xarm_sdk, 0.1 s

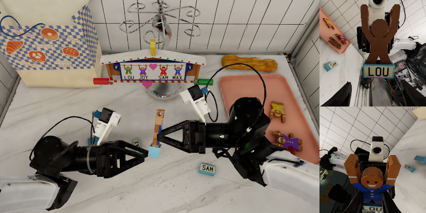R 245 -9 234, 1 100 -4, 56 -4 -83, 29. L 209 42 201, 1 -100 8, -53 6 85, 73. Camera 4 5 714, 56 -1 -83, -1 -100 1
right.set_servo_cartesian([244.7, -8.7, 233.8, -92.7, -33.7, 0.7])
right.set_gripper_position(263)
left.set_servo_cartesian([209.3, 42.1, 201.0, 84.6, -31.6, 3.2])
left.set_gripper_position(672)

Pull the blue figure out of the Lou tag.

right.set_gripper_position(0)
left.set_servo_cartesian([216.7, 29.4, 211.5, 83.1, -33.4, 4.9])
left.set_gripper_position(664)
